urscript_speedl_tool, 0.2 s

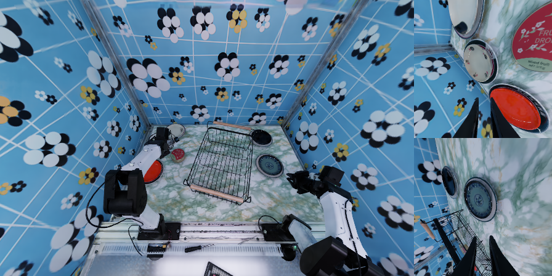R 437 667 279, -16 74 65, 15 67 -73, 19. L -298 665 460, -40 78 49, 49 63 -60, 19. Camera 798, 0 77 64, 100 0 0

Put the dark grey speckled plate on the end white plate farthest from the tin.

halt
